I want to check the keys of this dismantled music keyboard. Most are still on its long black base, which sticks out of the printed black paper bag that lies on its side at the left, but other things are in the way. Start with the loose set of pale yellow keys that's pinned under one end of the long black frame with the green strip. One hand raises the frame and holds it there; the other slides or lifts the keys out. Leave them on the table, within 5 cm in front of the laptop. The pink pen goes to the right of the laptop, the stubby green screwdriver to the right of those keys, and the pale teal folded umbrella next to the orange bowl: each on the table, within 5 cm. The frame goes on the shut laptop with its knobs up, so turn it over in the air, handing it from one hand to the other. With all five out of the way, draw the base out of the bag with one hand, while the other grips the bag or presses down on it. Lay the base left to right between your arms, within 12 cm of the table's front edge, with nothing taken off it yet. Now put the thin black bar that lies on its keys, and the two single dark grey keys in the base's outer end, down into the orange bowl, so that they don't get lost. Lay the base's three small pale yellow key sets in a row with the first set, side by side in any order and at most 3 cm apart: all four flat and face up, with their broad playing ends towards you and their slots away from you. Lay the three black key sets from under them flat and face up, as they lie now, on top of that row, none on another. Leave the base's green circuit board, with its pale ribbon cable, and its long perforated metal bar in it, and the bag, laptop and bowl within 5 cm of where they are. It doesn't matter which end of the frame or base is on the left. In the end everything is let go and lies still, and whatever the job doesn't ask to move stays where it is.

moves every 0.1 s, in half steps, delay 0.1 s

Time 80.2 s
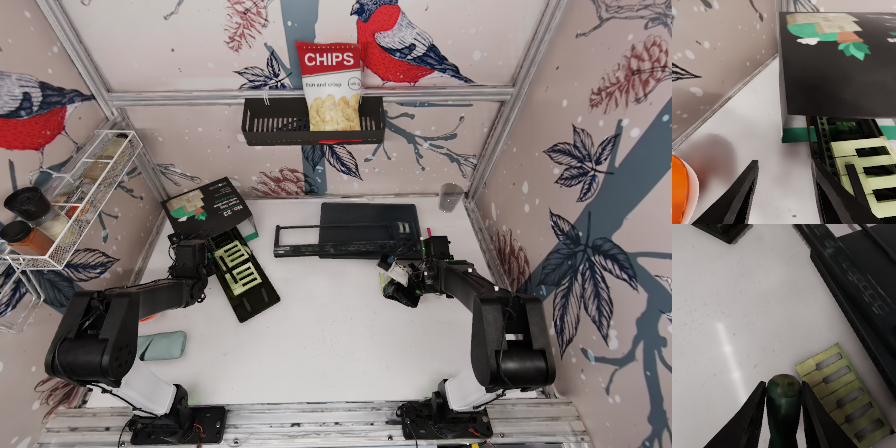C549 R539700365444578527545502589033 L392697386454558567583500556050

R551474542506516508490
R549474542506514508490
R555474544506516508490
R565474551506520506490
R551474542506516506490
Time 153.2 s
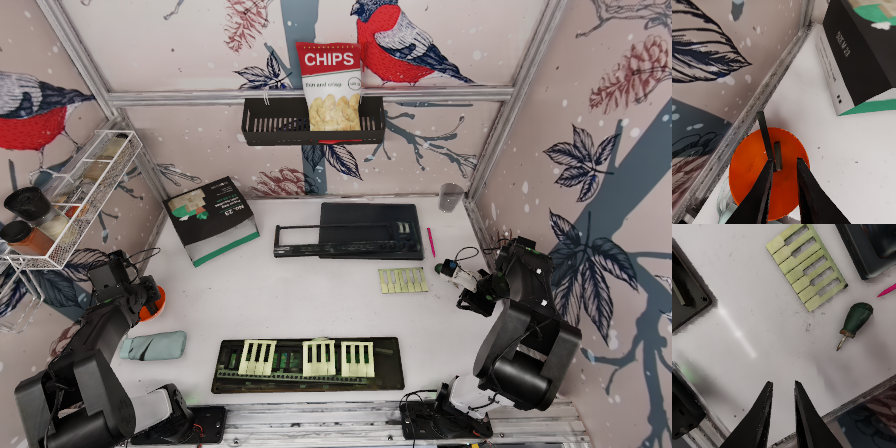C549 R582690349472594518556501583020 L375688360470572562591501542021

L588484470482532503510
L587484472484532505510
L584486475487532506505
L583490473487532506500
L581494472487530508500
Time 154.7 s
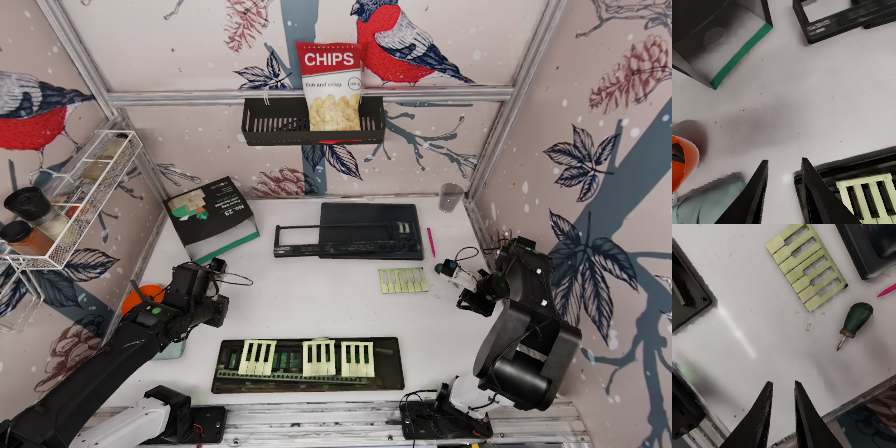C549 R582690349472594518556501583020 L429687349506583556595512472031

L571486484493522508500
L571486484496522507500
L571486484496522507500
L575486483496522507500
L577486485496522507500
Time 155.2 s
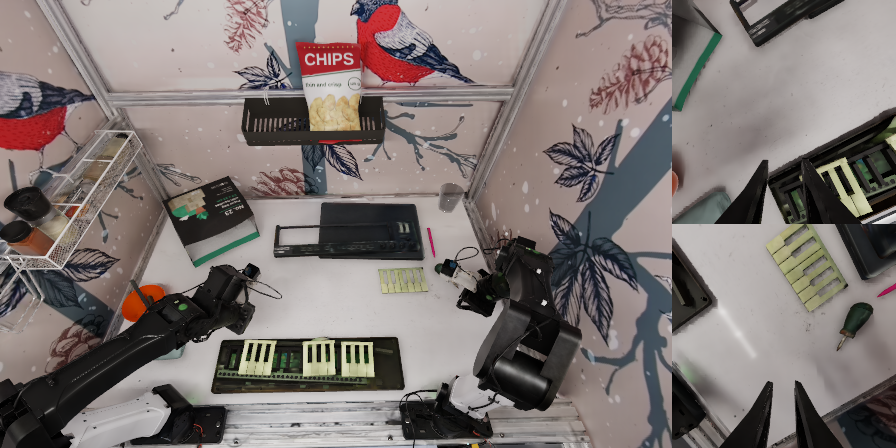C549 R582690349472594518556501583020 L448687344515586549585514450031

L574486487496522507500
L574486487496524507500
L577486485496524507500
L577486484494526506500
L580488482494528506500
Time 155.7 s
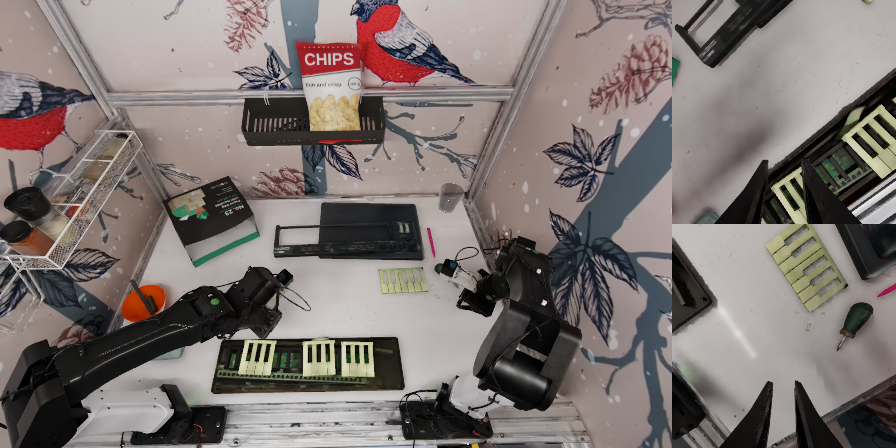C549 R582690349472594518556501583020 L465687341520588542574514434031

L580488480493530508500
L581490479493532508500
L582490477493532508500
L582492477491534508500
L580492474491534508500
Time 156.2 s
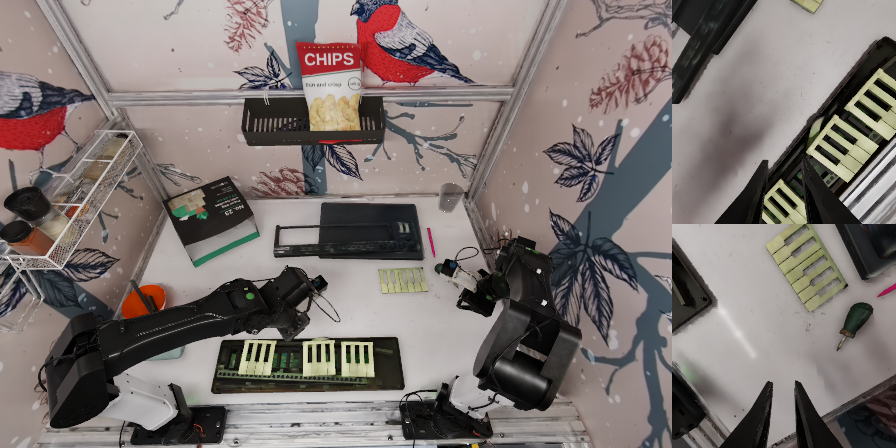C549 R582690349472594518556501583020 L482687339525591534560513421031

L580494474491534508500
L581494472491536509500
L579494472491536509500
L579496472491536509500
L575498470491536509500
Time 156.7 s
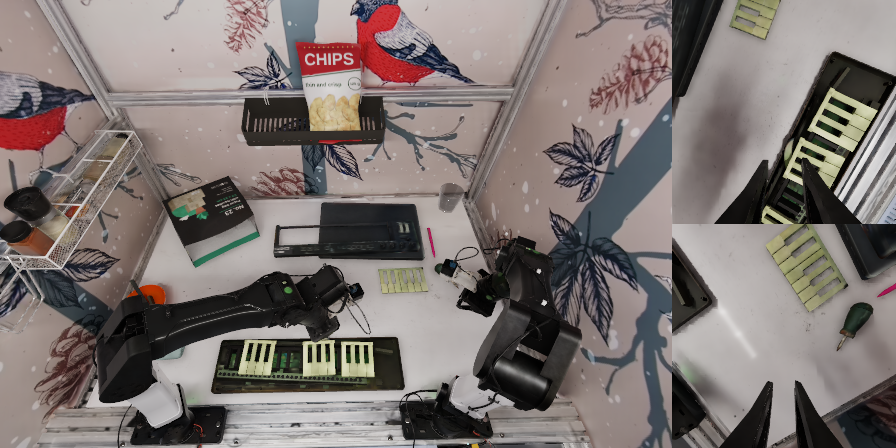C549 R582690349472594518556501583020 L500686335529593524541511410031

L573500470490536511500
L573506470490538511500
L572514467489538513500
L561518468489536513500
L555534468489538513500
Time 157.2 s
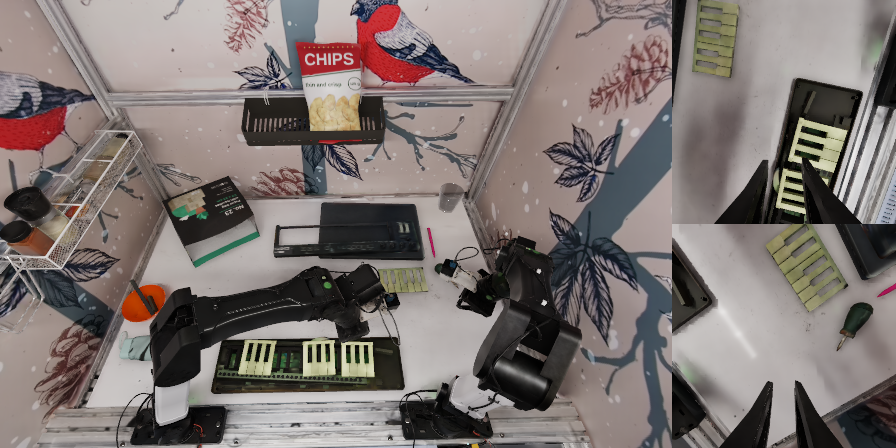C549 R582690349472594518556501583020 L519689332530594513518507402031

L549544468489538513500
L546548471489536513500
L537546472490532511500
L525540475492528510500
L514530477493524508500
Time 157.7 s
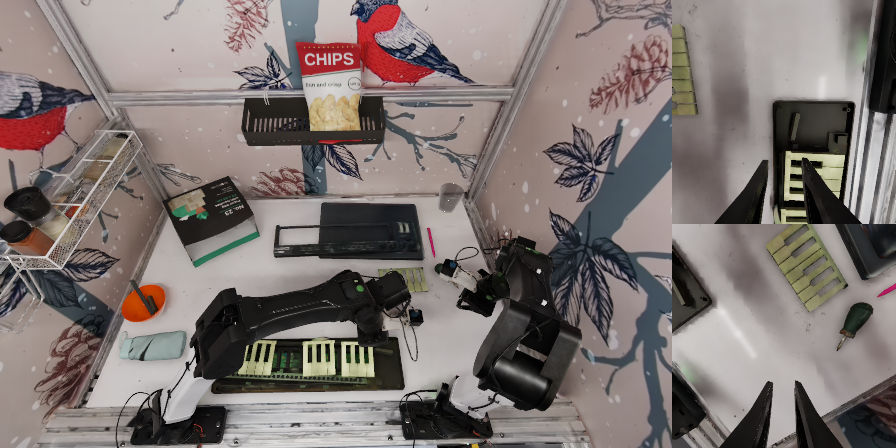C549 R582690349472594518556501583020 L528698330528596504501504400031

L513524479494520506500
L511520480494518506500
L510518482494514506500
L506518481494512506500
L506518481494512506500
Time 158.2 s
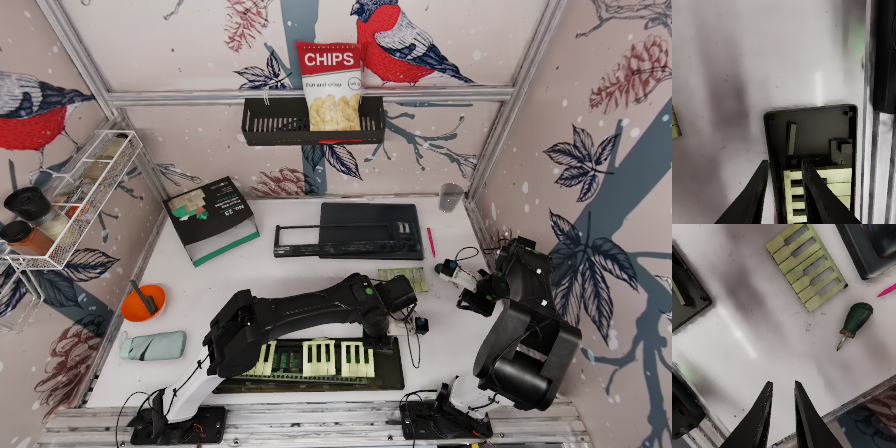C549 R582690349472594518556501583020 L531702329527596500492502400031

L504518480496512507500
L506516483496510505500
L501510484496508505500
L499506485496506505500
L500504487496504505500
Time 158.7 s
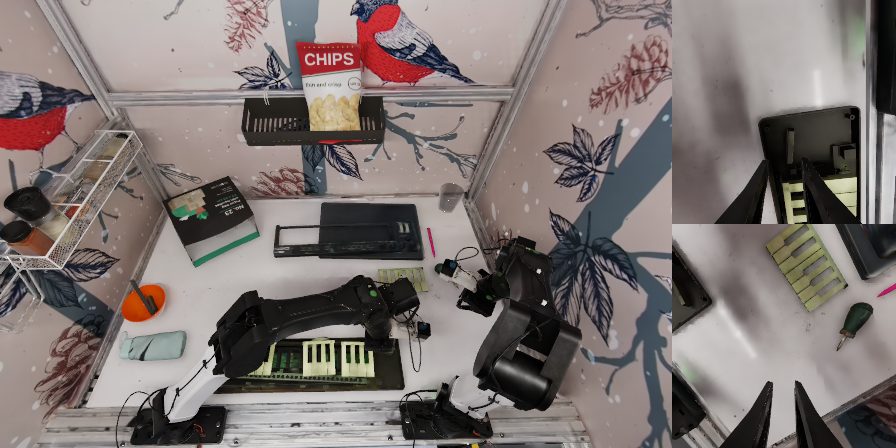C549 R582690349472594518556501583020 L532704328526596498488501401031

L498504487496504505500
L498504487496504505500
L496504486496504505500
L496504486496504505500
L497502491
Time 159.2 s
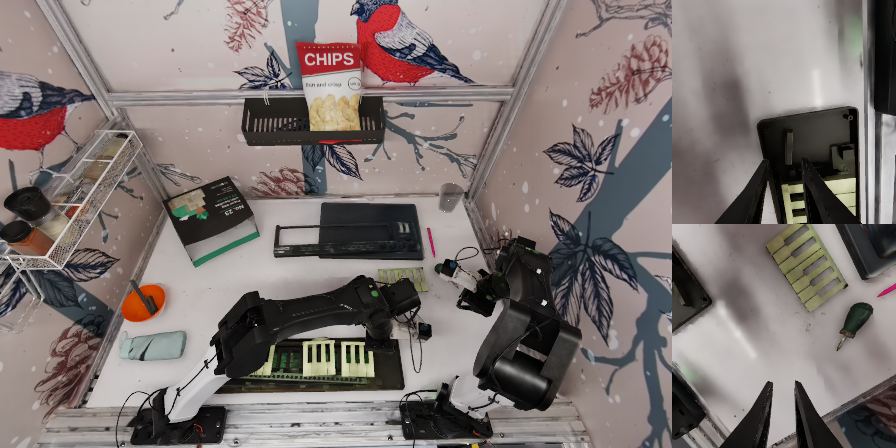C549 R582690349472594518556501583020 L533704327525597497487500401031

L497502495
hold
hold
hold
hold
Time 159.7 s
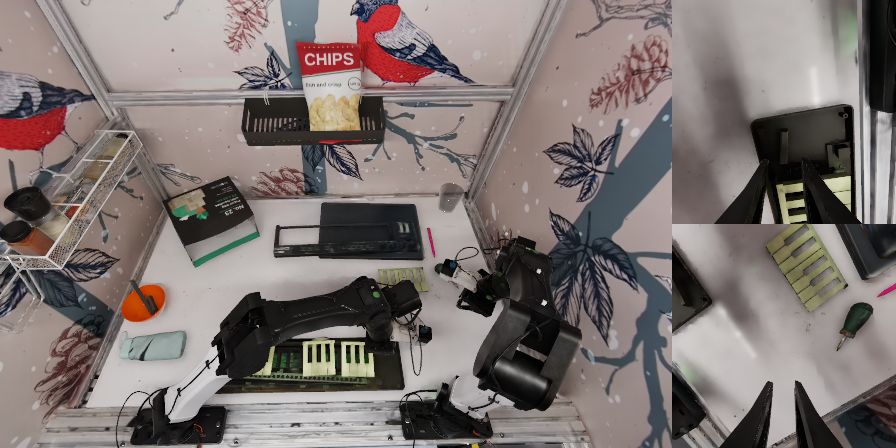C549 R582690349472594518556501583020 L532704326524597496486499401031

hold
L501514503
L503526503500504500500
L504528501
L502534501
L499532502
L497530501
L497530501
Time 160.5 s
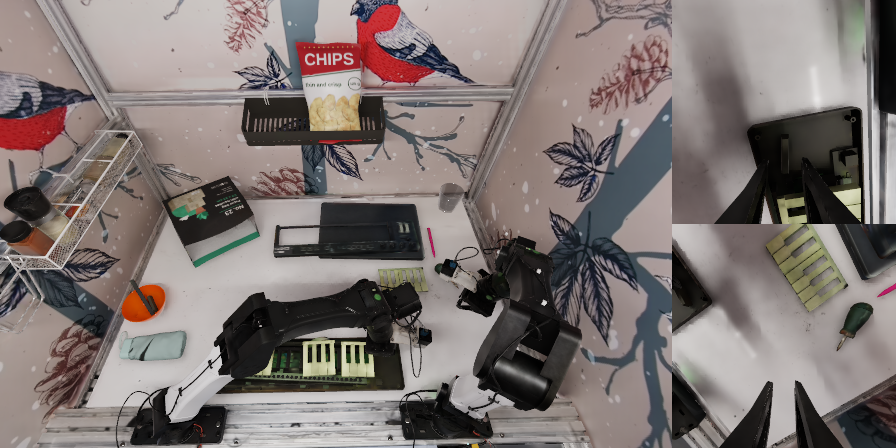C549 R582690349472594518556501583020 L533708326524597495484499401031

L497530501
L497530501
L497528501
L497522501
L499516502
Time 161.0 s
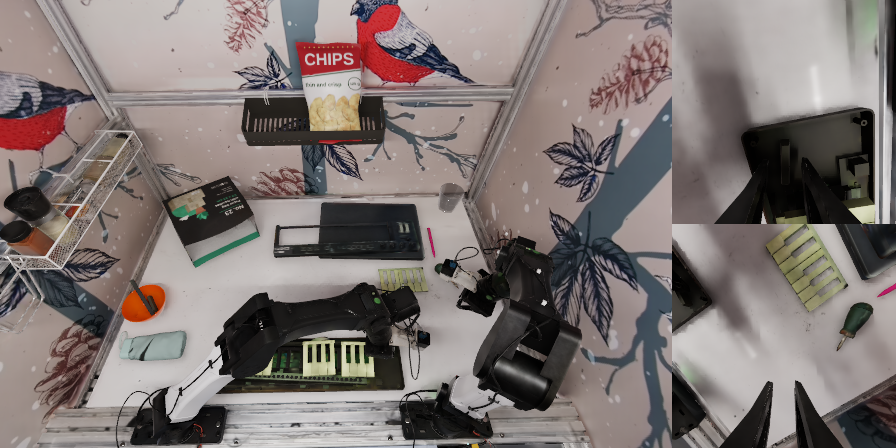C549 R582690349472594518556501583020 L533712326524597495484499401031

L497514501
L497512501
L497512501
L496512501
L496510501
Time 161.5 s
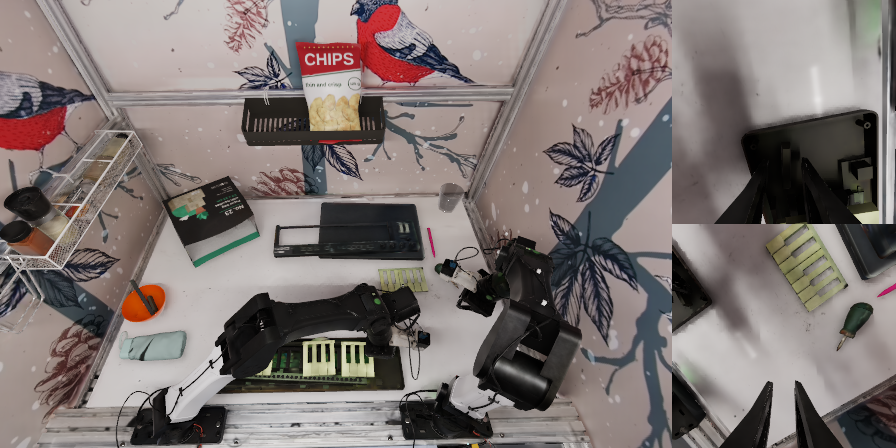C549 R582690349472594518556501583020 L533712326524597496484500401031

L496508499
hold
hold
hold
hold
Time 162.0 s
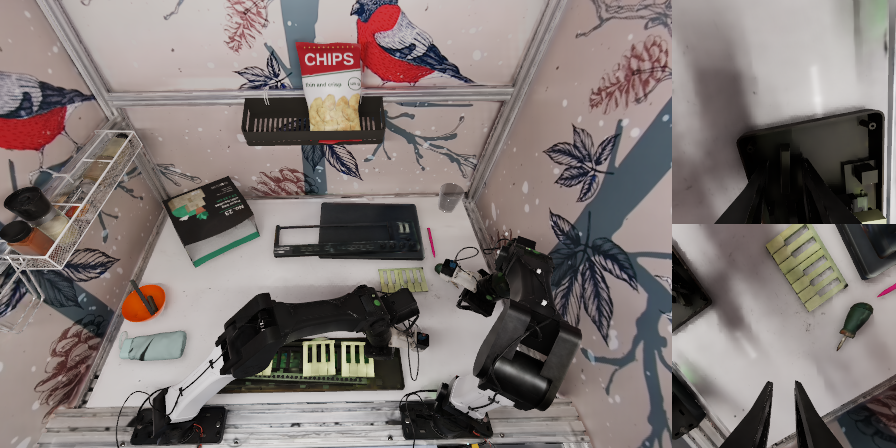C549 R582690349472594518556501583020 L533714326524597495484499401031

L498498499500500500476
L498498499500500500476
L500498500500500500489
hold
hold
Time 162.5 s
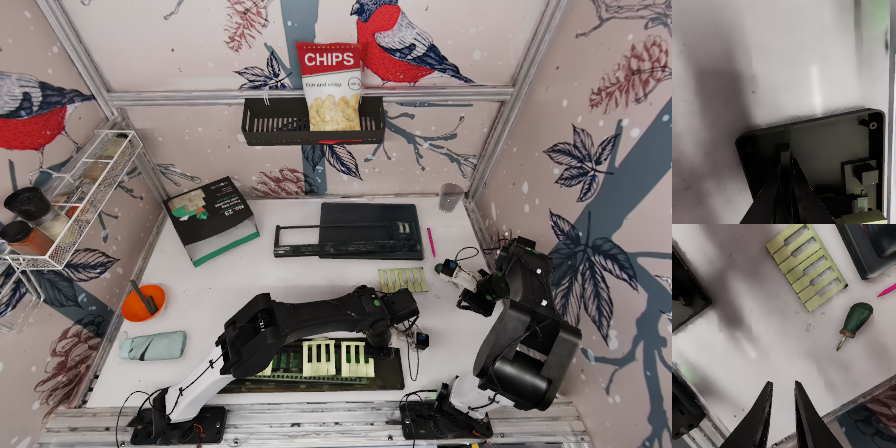C549 R582690349472594518556501583020 L532714326524597495484499401008

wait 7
L504498501
L508498503
L508498503
L506498500
L511480499
L519458500
L514434503500496500500
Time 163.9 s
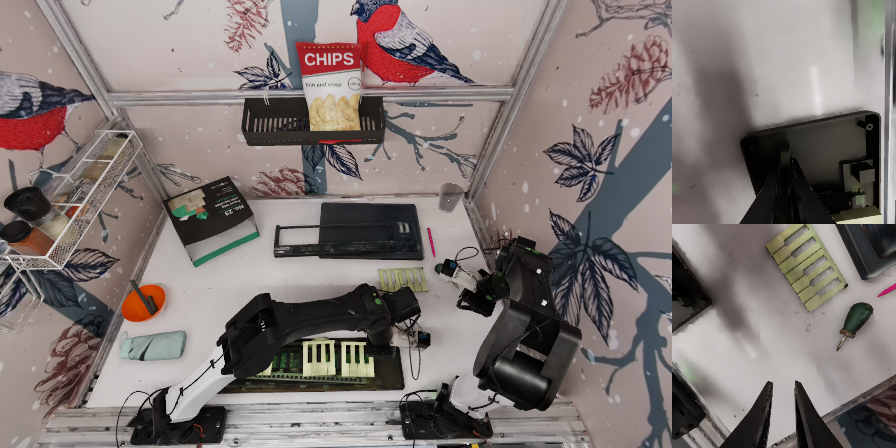C549 R582690349472594518556501583020 L535710327525597496484500401009

L498424499500492500500
L457422496501476504500
L432410502505462504500
L417400510509452499500
L420396520513450492500
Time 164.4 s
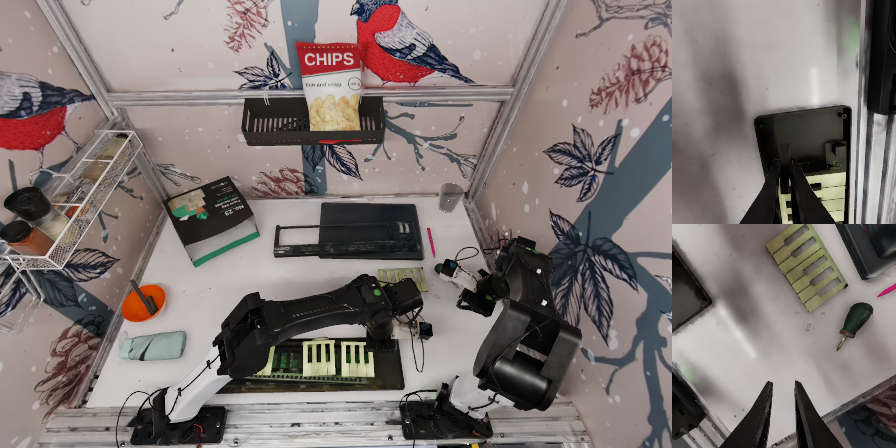C549 R582690349472594518556501583020 L528699326522597499496500400009

L440422522514456490500
L441450527513456492500
L432470532513454492500
L432476532513456494500
L431468536514456490500
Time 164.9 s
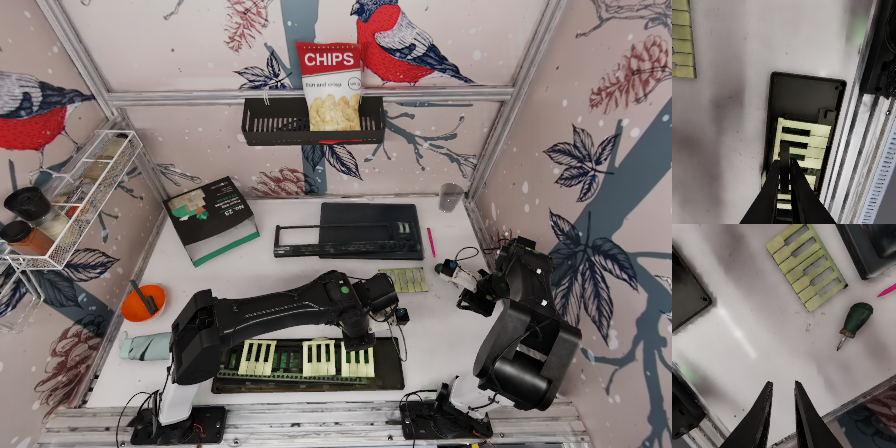C549 R582690349472594518556501583020 L513691327521597508519504402009

L433466537517454487500
L432472534516458489500
L427474535516456489500
L427476537517456487500
L428480533516456489500
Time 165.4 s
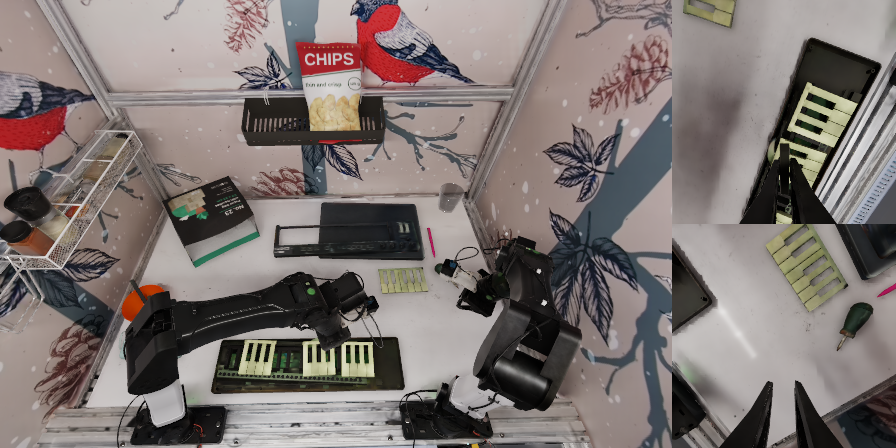C549 R582690349472594518556501583020 L498689330520596518541508409009

L425478534516456489500
L425478534518456489500
L427482535518458491500
L423482533518456491500
L419484534518454491500
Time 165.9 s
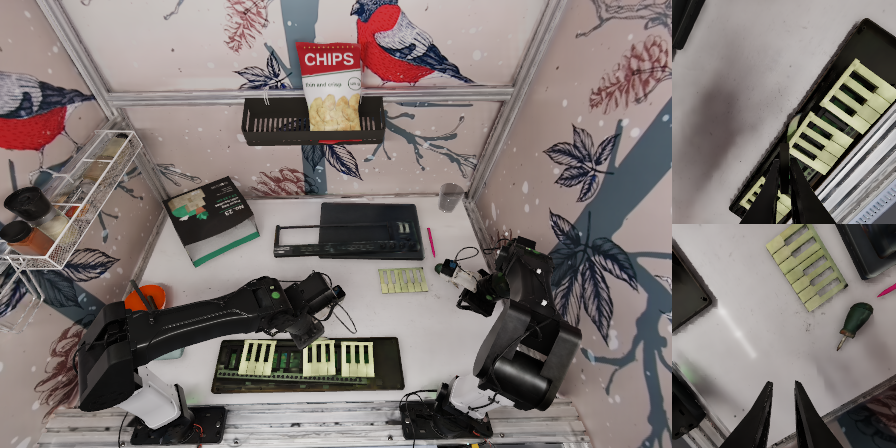C549 R582690349472594518556501583020 L483688333517595528562511422009

L420486530515456492500
L418484532517456493500
L416484531517456493500
L418488530516458495500
L415488528516458495500
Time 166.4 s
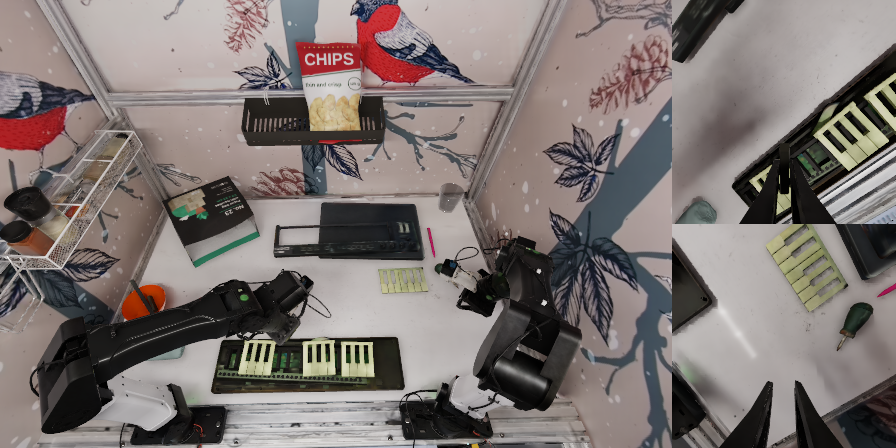C549 R582690349472594518556501583020 L466687337512593536579513440009

L413488528516456495500
L415490527516458497500
L413490526516458497500
L408492524516458497500
L411494521513460498500
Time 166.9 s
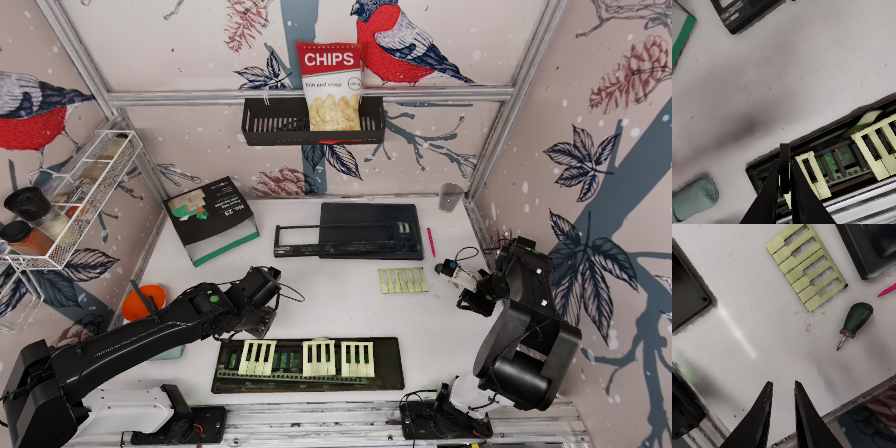C549 R582690349472594518556501583020 L450687341505590542591513462009

L410492523515460499500
L408492522515458499500
L411496519513460500500
L410494518515460501500
L409494520515460501500
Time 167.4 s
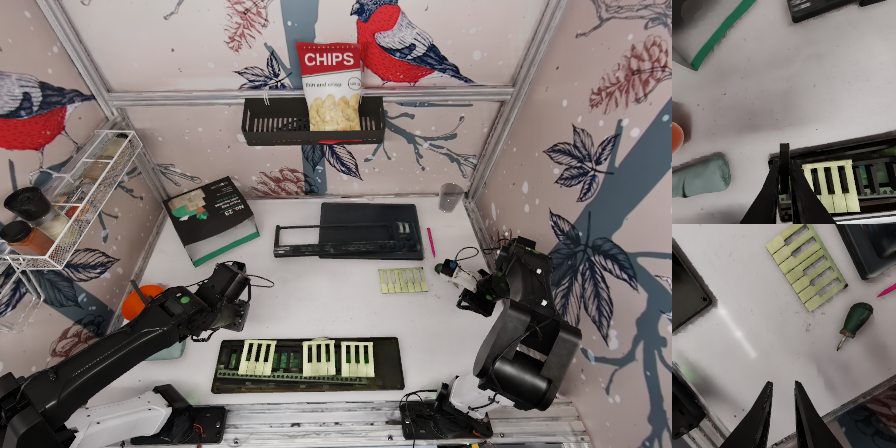C549 R582690349472594518556501583020 L434686344496588546598512486009

L414494518515462501500
L413492520515462501500
L413492521515462501500
L415492520515466501500
L415494520515466501500
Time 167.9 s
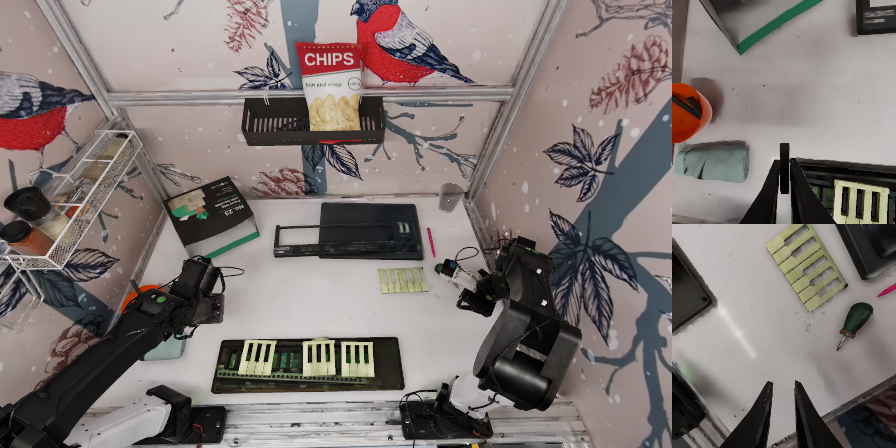C549 R582690349472594518556501583020 L416686346484587547598511513009

L415492520515468501500
L422494520515470501500
L421492522515470501500
L421494522515468501500
L423494523515470501500
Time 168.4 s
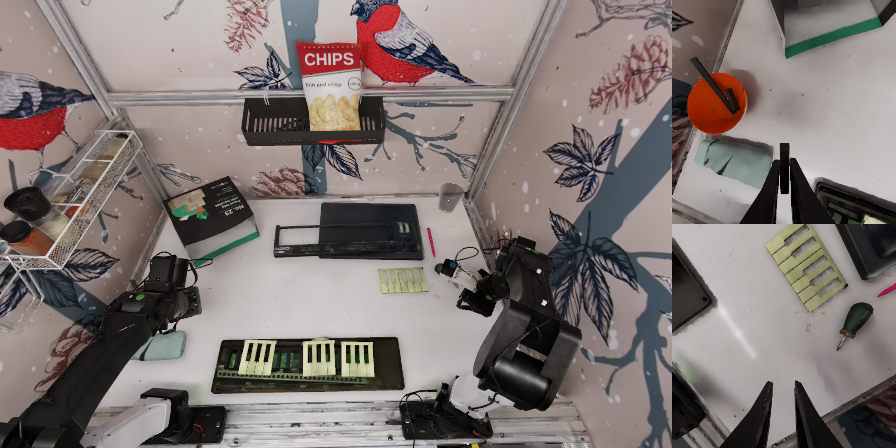C549 R582690349472594518556501583020 L399686348474585546593509537009

L421494522515468501500
L416494525515468501500
L420492524514470503500
L419490528514468503500
L420484532518468504500
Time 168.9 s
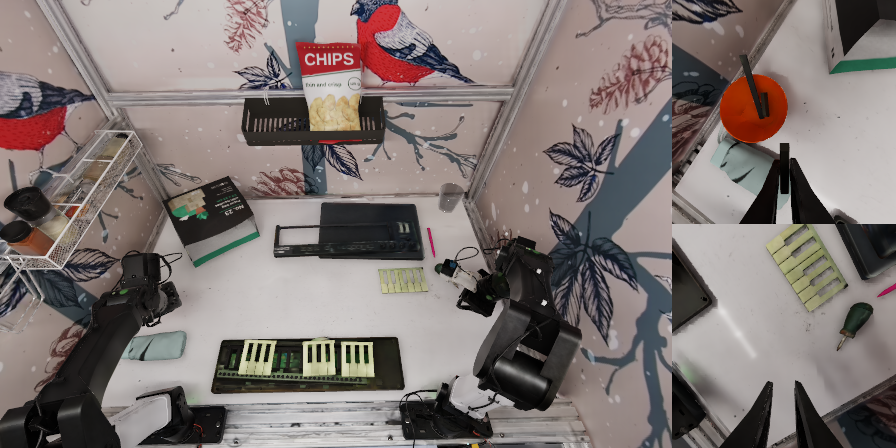C549 R582690349472594518556501583020 L384689349466585540582507557009

L419480534520468504500
L439476530520478504500
L449476527520480504500
L453478527518482504500
L452482524515480505500
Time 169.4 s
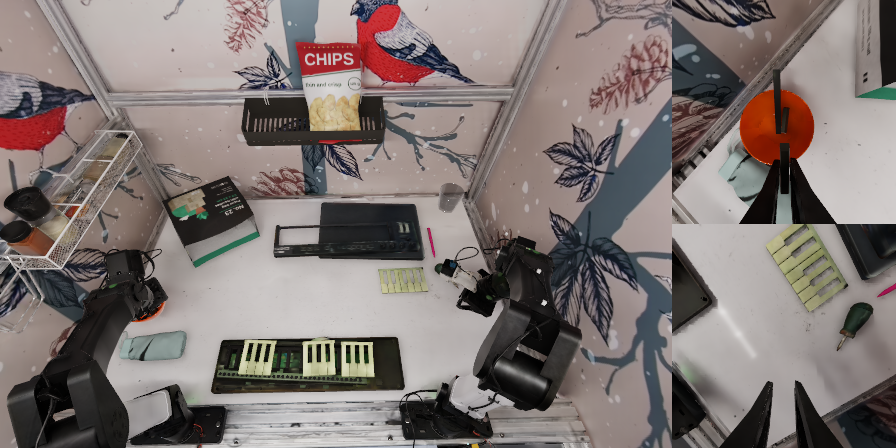C549 R582690349472594518556501583020 L373690352461584537573504568009

L456482523515482505500
L461480521515484507500
L464478520515484507500
L464478520513484506500
L463480517513484506500
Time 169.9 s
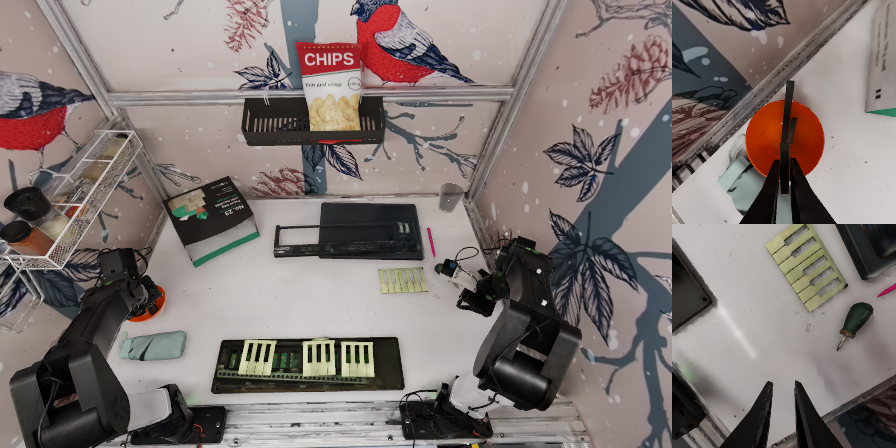C549 R582690349472594518556501583020 L368691353459584535568502574009

L463480515513484506500
L468480513512488508500
L474478515510490508500
L477476513510492508500
L479478512510492508500
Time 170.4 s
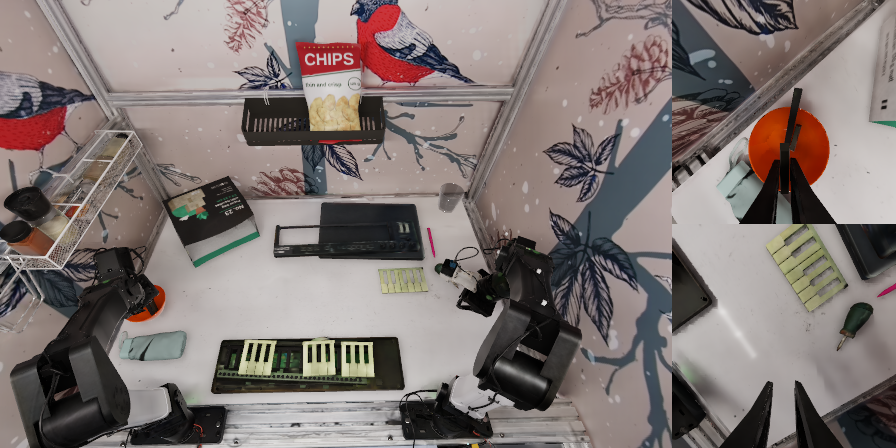C549 R582690349472594518556501583020 L366692354458584535565501576009

L480478510510492508500
L482478511510494508500
L482480509508494507500
L482480509508494507500
L487484506506496506500
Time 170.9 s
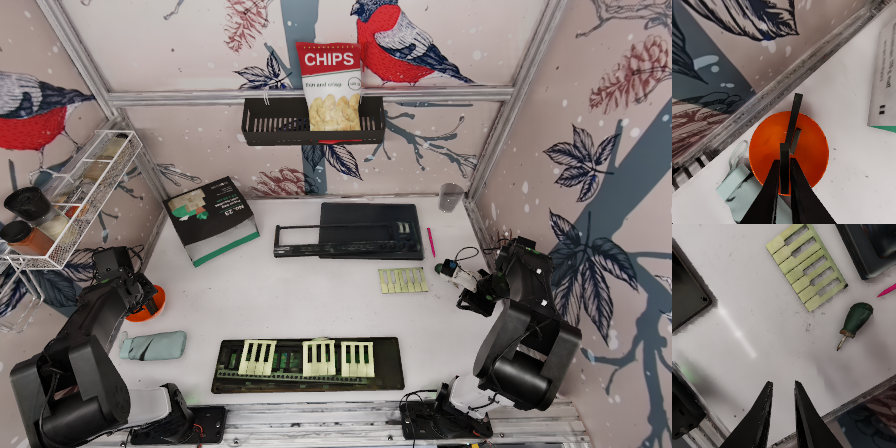C549 R582690349472594518556501583020 L365690355456582536564500577009

L492488504504496506500
L496494501
L498496499
hold
hold
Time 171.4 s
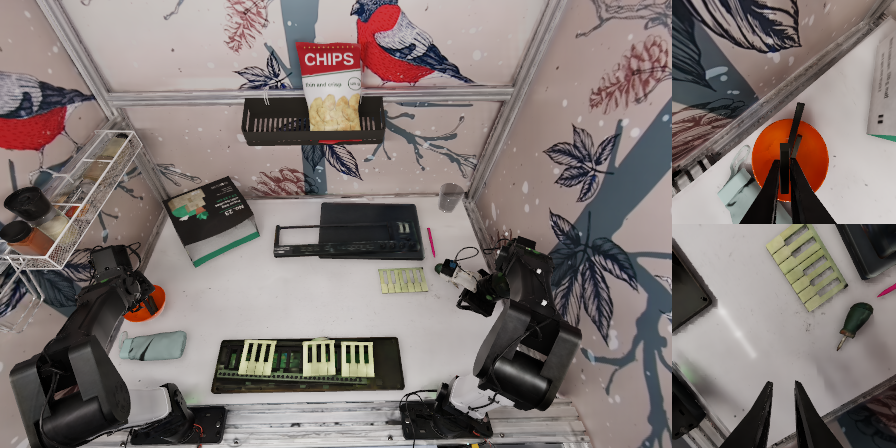C549 R582690349472594518556501583020 L364689355453580537562500578009

hold
hold
hold
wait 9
L503522499
L503542499
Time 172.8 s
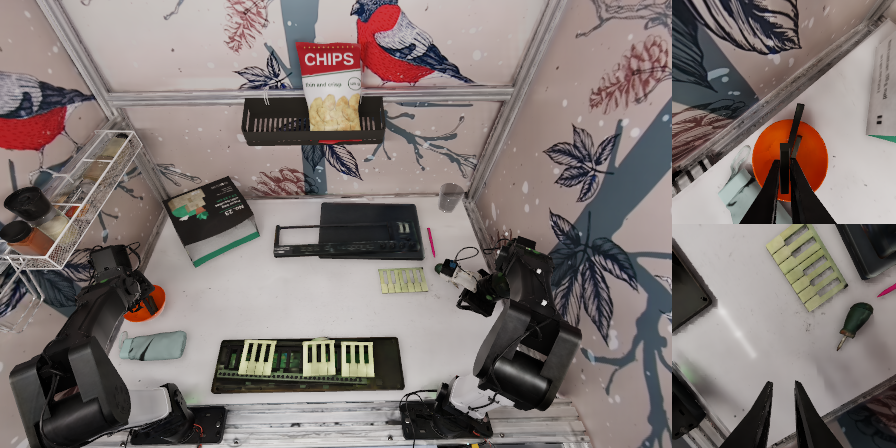C549 R582690349472594518556501583020 L363689355453580537562500578009

L501558496
L501562498
L499552502
L498534506
L497528503
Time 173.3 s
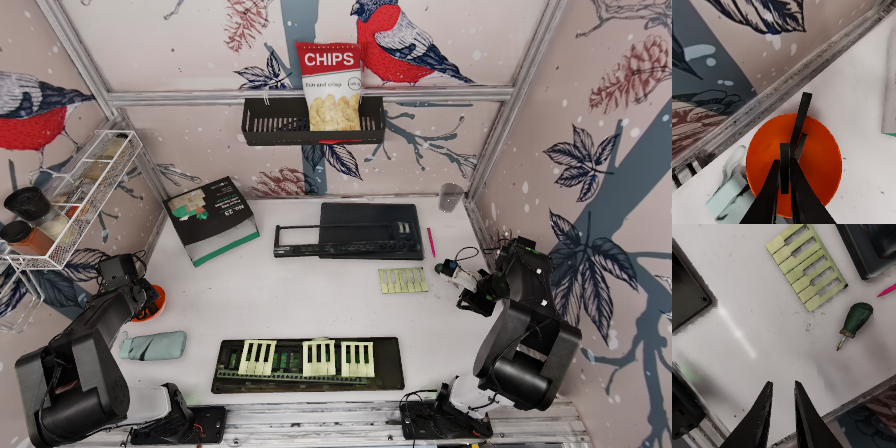C549 R582690349472594518556501583020 L364697354453580537562500578009

L497530501
L501536498
L503538497
L503536499
L501534498
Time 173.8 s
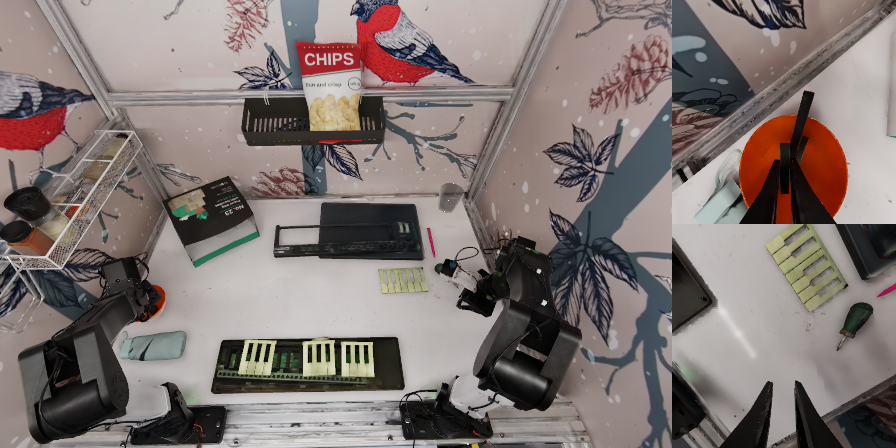C549 R582690349472594518556501583020 L363700355453579538562500578009

L501532496
L501526496
L503520497
L502518494497500497514
L502520494495500496514
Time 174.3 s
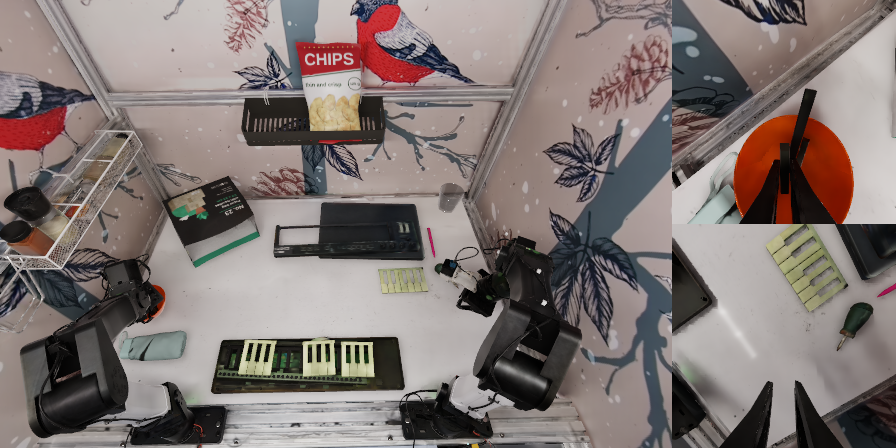C549 R582690349472594518556501583020 L363702356452579539562499578012

L504520493495500496510
L506518496
L504512495
L503504499
hold
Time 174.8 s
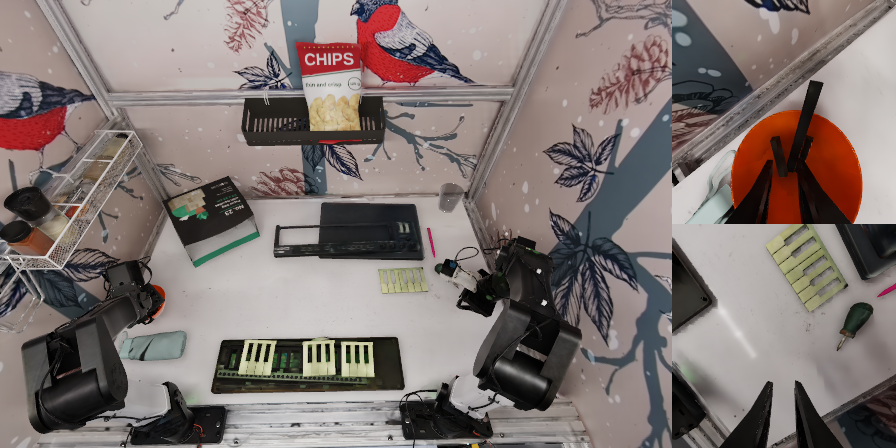C549 R582690349472594518556501583020 L364704355453580537562500578022

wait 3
R473504487498510499500 L500476500
R447508476496522499500 L500450500
R451506475497522497500 L499450502
R448500478497528495540 L515430499500506500500
R449502481496536492540 L534428486496512499500
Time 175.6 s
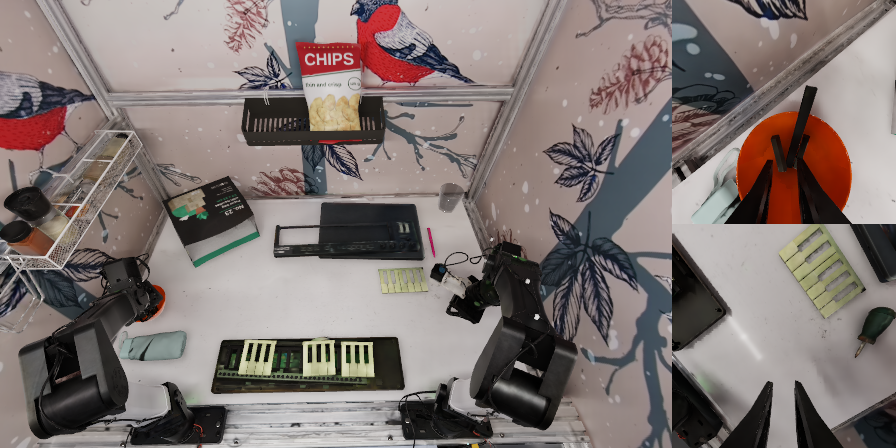C549 R574691345473595518562503578039 L364699355454581537562500578022

R458506482496530494540 L531444483494510498500
R463504484497530495530 L550458477491516497540
R469504485497532495521 L566478467485520495540
R460506480496532494506 L585484461481526494540
R454504480496534494500 L589484456483528494528
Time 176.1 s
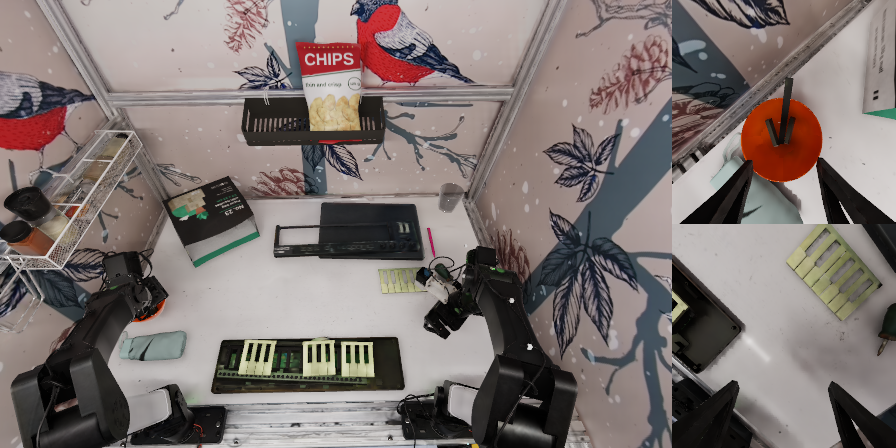C549 R562692339477596517572505570089 L374691352460583539570501571071

R456502481496536494500 L586492451481526494518
R456504479496538494500 L585500446479526493505
R476504490499532496500 L558506454482516496500
R478504491499532496500 L558510452480514496500
R472504490500534494500 L565508450480516496500
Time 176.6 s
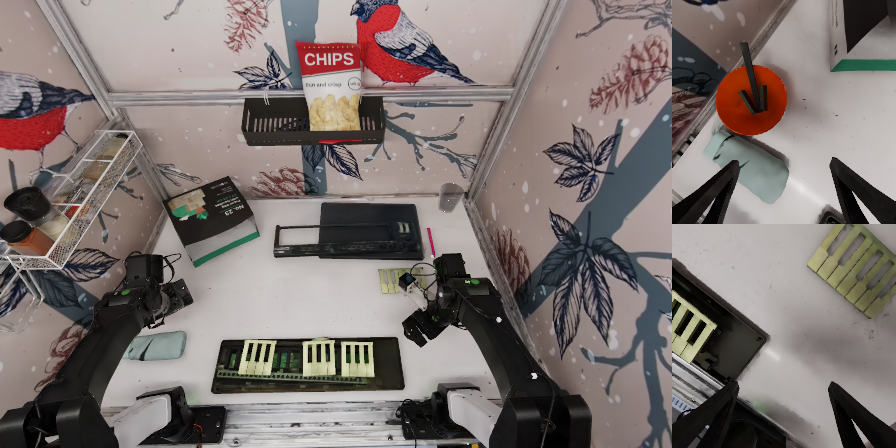C549 R552692334482597516582506557089 L391690346470588538583504556089

R458502486500532494500 L577504448480520496500
R473500493502528494500 L551500456486512497500
R477500494502532494500 L547500454485510499500
R471502492502534494500 L554500453484512499500
R458502486502534494500 L572498448484520499500
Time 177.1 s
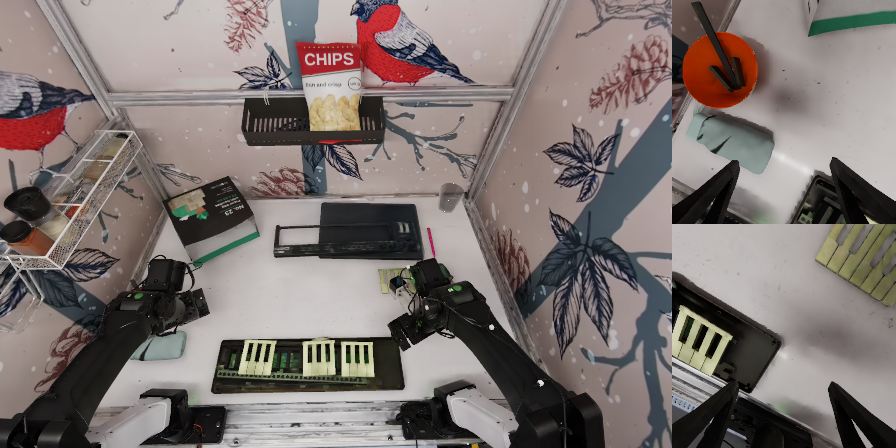C549 R542693330486598515587505548089 L406691340479592534590505542089

R456504485501538496500 L572496448484520497500
R458504488501542496500 L570492449484518497500
R458504488500542494500 L569488451484516497500
R473502499502534494500 L543486466490508499500
R472498503505534497500 L545490467488508498500
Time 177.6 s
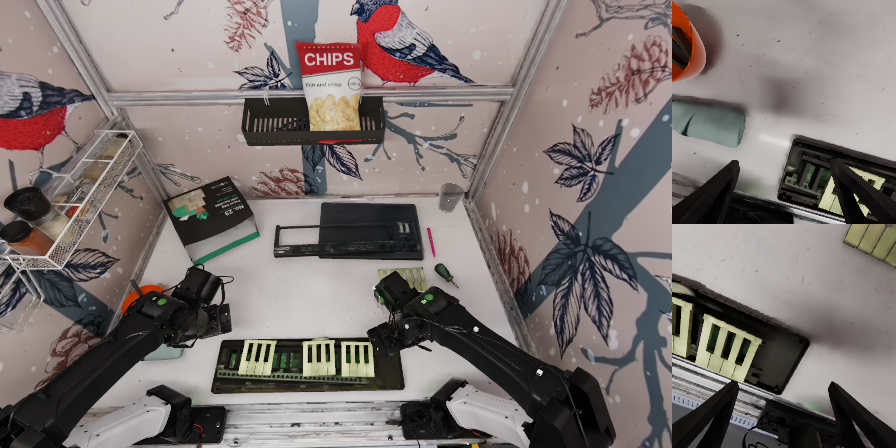C549 R533695323491599511593504537089 L421691333487595530596505526089

R463494504507536498500 L551494462486510497500
R449494500507534498500 L571492458484518497500
R462492506509528499500 L548490470491510497500
R463496509509530499500 L546496469489510496500
R458500507508532501500 L551504467489512496500
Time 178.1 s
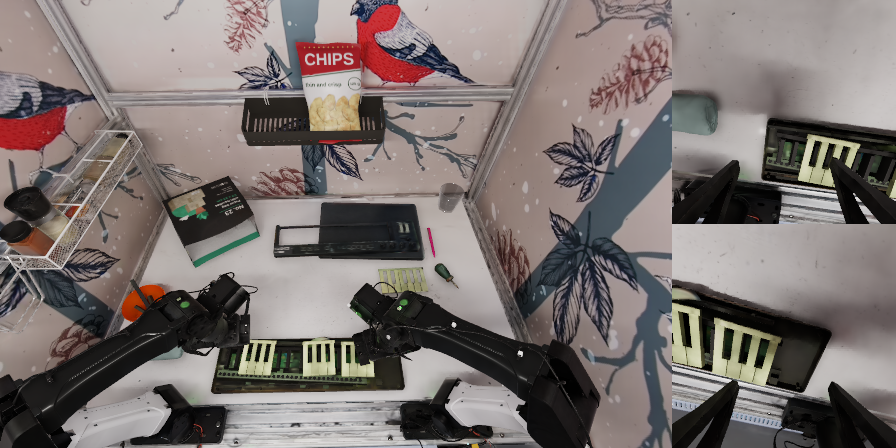C549 R526696320496599509598502521089 L434693328492597524599504515089

R448502504508530501500 L563510464486518497500
R457500509510526501500 L549504472489512496500
R462498513512526502500 L538506481491508495500
R466500514512524502500 L534506486496508494500
R468502513509520503500 L532510487495510496500
